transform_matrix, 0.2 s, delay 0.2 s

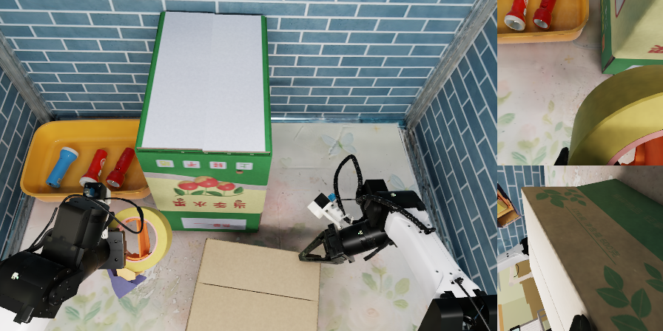R 241 -150 194, -15 85 -50, 11 -49 -86, 0. L 259 236 260, 56 -3 -82, -1 -100 3, 24. Camera -5 5 963, 52 -5 -85, -2 -100 4
right matrix: 0.983 0.109 -0.147 0.241 0.182 -0.490 0.853 -0.150 0.021 -0.865 -0.502 0.194; gripper: 0.000
left matrix: 0.825 -0.011 0.565 0.259 0.010 -0.999 -0.034 0.236 0.565 0.034 -0.825 0.260; gripper: 0.024

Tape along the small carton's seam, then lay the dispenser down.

right matrix: 0.977 0.112 -0.182 0.235 0.213 -0.581 0.786 -0.160 -0.018 -0.806 -0.591 0.166
left matrix: 0.953 0.164 0.255 0.267 0.163 -0.986 0.025 0.325 0.256 0.018 -0.967 0.175; gripper: 0.000
